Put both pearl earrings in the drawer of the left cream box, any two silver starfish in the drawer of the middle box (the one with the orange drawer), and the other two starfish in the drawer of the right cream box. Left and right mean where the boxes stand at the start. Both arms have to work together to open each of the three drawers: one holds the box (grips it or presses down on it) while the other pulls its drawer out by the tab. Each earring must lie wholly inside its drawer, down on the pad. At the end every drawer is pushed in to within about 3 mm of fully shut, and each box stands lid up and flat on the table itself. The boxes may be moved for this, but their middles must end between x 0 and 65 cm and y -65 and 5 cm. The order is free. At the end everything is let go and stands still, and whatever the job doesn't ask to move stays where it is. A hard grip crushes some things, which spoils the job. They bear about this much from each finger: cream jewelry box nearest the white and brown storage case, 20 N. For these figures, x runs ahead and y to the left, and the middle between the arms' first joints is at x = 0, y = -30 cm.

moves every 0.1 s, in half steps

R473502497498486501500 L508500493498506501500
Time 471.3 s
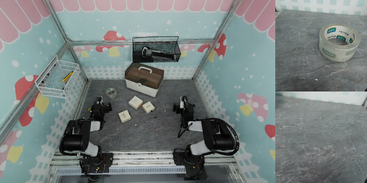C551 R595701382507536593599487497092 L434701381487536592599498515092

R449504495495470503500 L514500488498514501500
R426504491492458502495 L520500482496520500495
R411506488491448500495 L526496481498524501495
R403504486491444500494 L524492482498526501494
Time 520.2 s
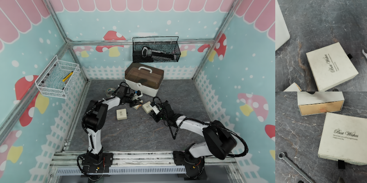C551 R534705360447567552572503569032 L514699383585550517519501402025

R527492524508526502500 L537512497497516502500
R524490523508524502500 L535514492496514500500
R523490524508522502500 L529516490496514500500
R521490525508522502500 L526516490494512501500
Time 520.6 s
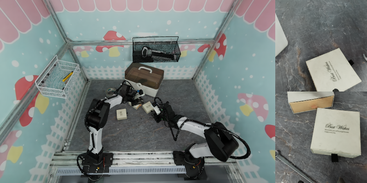C551 R537705360451567556577503564032 L518699385586550514515501401025

R520492523508522502500 L528514493496512500500
R522492522510522501500 L529514490496512500500
R517490522509518500500 L525514488496512500500
R513488523510514501500 L518516487496510500500
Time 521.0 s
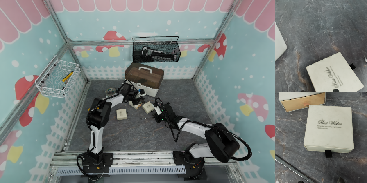C551 R539705360454567558580502560032 L520699386586550512513501401025

R508486523508512502500 L514514488497508502500
R506488522508510502500 L513514486497508502500
R506488522508510502500 L512514489496508500500
R506488522507510501500 L512514489496508500500
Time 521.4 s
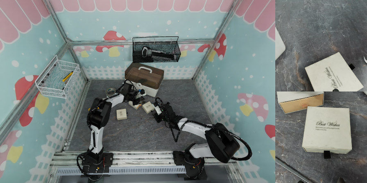C551 R539705360455566560581502559032 L521699385586550510512501401025

R505490518507510501500 L510514490496506500500
R503494514504506500500 L506510490
R501496511 L503502494
R498498505
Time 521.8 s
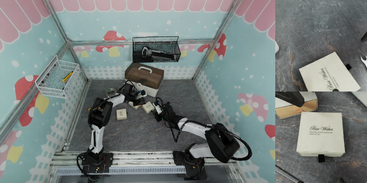C551 R540704362457564563583501556032 L522701384586550508509499400025

hold
hold
hold
hold
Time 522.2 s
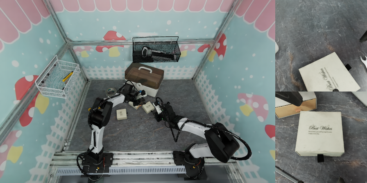C551 R540704362457565563583500556032 L522701384586550507509499400025

R497496502
R498496501
R499500498
hold
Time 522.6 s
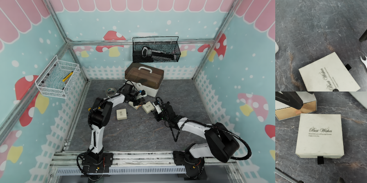C551 R540703363457564563583500556032 L522701384586550507509499400025

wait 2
R493526511491500496500
R484550525483502491500
R481562531481502488500
R484560528482502489500
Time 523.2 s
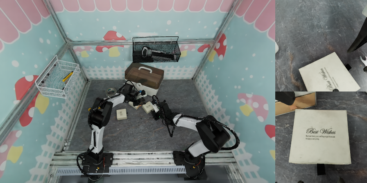C551 R537711367460571558583500556032 L522701384586550507509499400025

R489540518490502494500
R493528513
R497518506
R495510507
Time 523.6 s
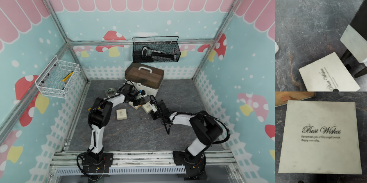C551 R536716368462574555583501556032 L522701384586550507509499400025

R496504509
R496500509
R497500506501502502495
R498500505501502502495
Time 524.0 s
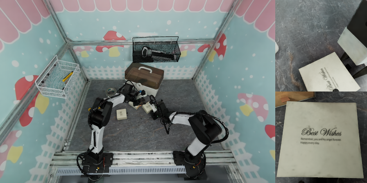C551 R536716369462574556583501556030 L522701384586550507509499400025

R498500505501502502494
R499500503501500502494
R499500503501500502494
R499500503500500500494
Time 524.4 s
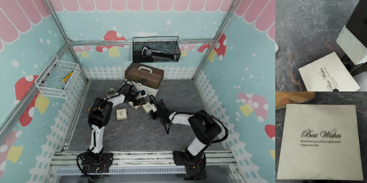C551 R535716370462573556583501556021 L522701384586550507509499400025

R501502502500500500494
R500502500500500500494
R502500499500500500494
R500500500500500500494
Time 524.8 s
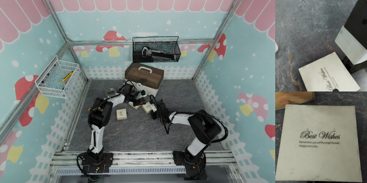C551 R535716370462573556583501555013 L522701384586550507509499400025

R501500497500500500495
R499500498500500500495
hold
hold
